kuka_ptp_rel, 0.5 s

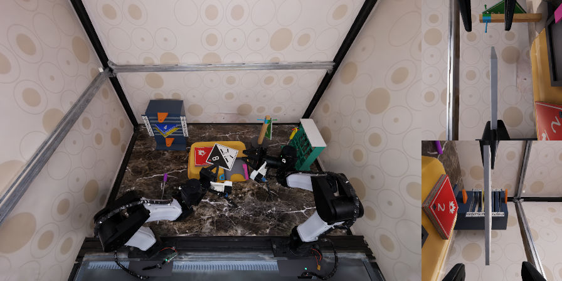R joints 8 94 37 56 -66 -91, 342 -106 203, 29 96 -1, 0 1 100, 49. L joints -51 83 23 59 -19 91, 291 29 198, 84 -54 -1, -1 1 -100, 5. Camera -123 54 879, 64 0 -77, -1 -100 -1

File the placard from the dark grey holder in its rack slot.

R: PTP_REL {A1 0.03, A2 0.24, A3 -0.13, A4 0.66, A5 0.26, A6 0.36}
R: GRIP(49.9)
L: PTP_REL {A1 0.02, A2 -0.01, A3 0.05, A4 -0.54, A5 0.05, A6 0.01}
L: GRIP(0.0)
